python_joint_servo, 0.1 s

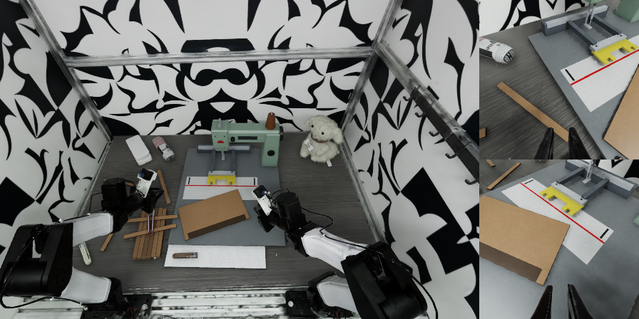R joints 23 71 20 15 -13 -11, 289 -138 93, 64 52 -56, 65 -76 5, 14. L joints 2 85 30 20 27 18, 368 231 93, 72 -45 -53, -53 -85 0, 13. Camera -132 -77 875, 64 0 -77, -2 -100 -2
right.servo_j([0.399, 1.238, 0.356, 0.264, -0.223, -0.199])
right.gripper.move(0.014)
left.servo_j([0.031, 1.475, 0.525, 0.357, 0.469, 0.308])
left.gripper.move(0.013)

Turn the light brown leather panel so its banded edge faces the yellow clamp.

right.servo_j([0.470, 1.284, 0.384, 0.255, -0.306, -0.243])
right.gripper.move(0.011)
left.servo_j([-0.008, 1.538, 0.605, 0.264, 0.582, 0.425])
left.gripper.move(0.010)
